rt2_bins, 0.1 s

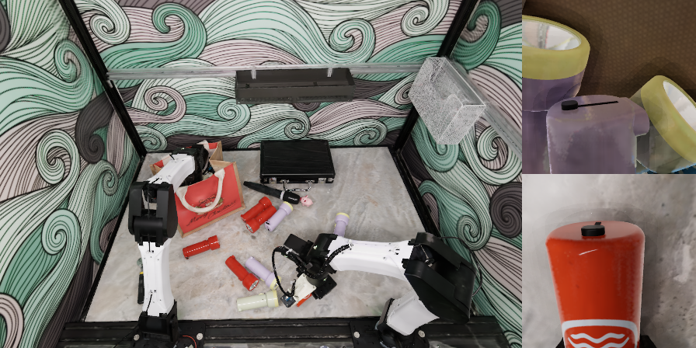R 127 -111 20, 0 -1 -100, 82 57 -1, 39. L 424 280 50, 1 13 -99, -42 -90 -13, 50. Camera -161 25 879, 66 2 -75, -1 -100 -3

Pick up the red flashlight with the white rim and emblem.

0 128 128 128 128 128 128 205 128 128 128 128 128 128 113
